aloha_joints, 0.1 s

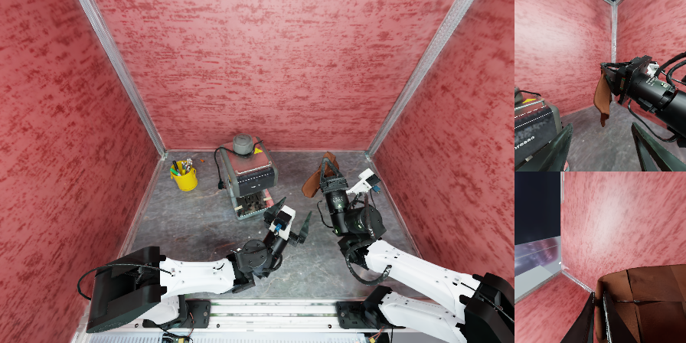R joints 36 69 31 63 23 58, 331 -143 372, 91 17 38, 42 -33 -85, 9. L joints -71 86 37 62 -36 8, 226 -54 297, 81 -56 18, -56 -83 -2, 75. Camera -53 59 798, 64 0 -77, 0 -100 1
[-1.233, 1.496, 0.642, 1.090, -0.629, 0.144, 0.79, 0.626, 1.206, 0.542, 1.103, 0.407, 1.005, 0.10]

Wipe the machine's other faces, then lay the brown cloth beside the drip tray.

[-1.225, 1.565, 0.612, 1.263, -0.604, 0.176, 0.80, 0.626, 1.206, 0.542, 1.103, 0.406, 1.004, 0.00]
